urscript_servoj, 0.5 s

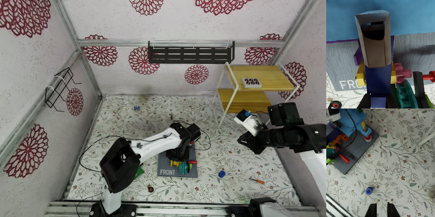R joints 6 65 81 -79 -17 -28, 227 -229 286, 41 32 -85, 62 -78 0, 16. L joints -52 110 86 -66 1 -45, 221 19 97, 0 -1 -100, -12 -99 2, 15. Camera -74 76 833, 65 2 -76, 2 -100 -1
servoj([0.1055, 1.1311, 1.4061, -1.3845, -0.3002, -0.4941]) # right
rq_move(212) # right
servoj([-0.9051, 1.9229, 1.5091, -1.1569, 0.0193, -0.7901]) # left
rq_move(212) # left

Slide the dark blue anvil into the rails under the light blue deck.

rq_move(214) # right
servoj([-0.8939, 1.9396, 1.5413, -1.1720, 0.0233, -0.8155]) # left
rq_move(255) # left
